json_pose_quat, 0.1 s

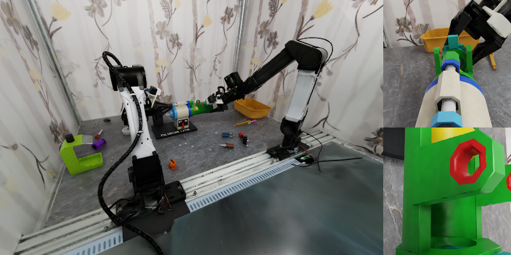R 388 -123 106, 63 52 -57, 68 -2 73, 56. L 397 119 140, 4 -100 -1, -99 -4 -11, 20. Camera -328 326 430, 80 -37 -48, -42 -91 0
{"right": {"position": [0.388, -0.123, 0.106], "rotation": [0.095, 0.552, 0.694, 0.452], "gripper": 0.056}, "left": {"position": [0.397, 0.119, 0.140], "rotation": [0.458, 0.485, -0.520, 0.533], "gripper": 0.020}}

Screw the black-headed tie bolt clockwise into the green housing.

{"right": {"position": [0.379, -0.103, 0.116], "rotation": [0.075, 0.519, 0.705, 0.478], "gripper": 0.015}, "left": {"position": [0.390, 0.109, 0.146], "rotation": [0.311, 0.332, -0.629, 0.631], "gripper": 0.000}}
